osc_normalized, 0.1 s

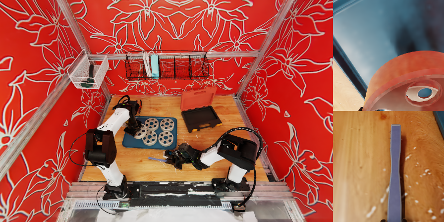R 152 41 13, 14 80 -58, 99 -17 0, 15. L 313 239 99, 0 -1 -100, 86 -52 0, 41. Camera -143 45 865, 64 -2 -77, -5 -100 -2

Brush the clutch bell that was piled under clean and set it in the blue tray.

[-0.002, 0.002, -0.017, 0.008, 0.002, 0.001, 0.68, 0.000, 0.000, 0.000, 0.000, 0.000, 0.000, 0.55]
